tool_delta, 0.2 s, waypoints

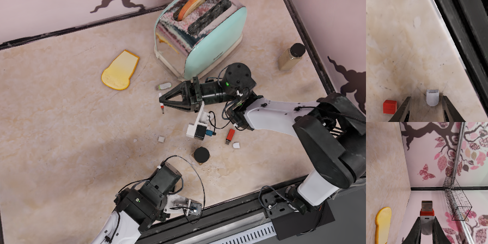R -38 573 187, -99 0 -16, 0 -100 1, 16. L -34 728 -63, 26 96 -3, -21 3 -98, 39. Camera 750, 1 97 22, 100 -1 0

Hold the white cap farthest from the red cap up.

R500500500501500501484 L495506505495498500501
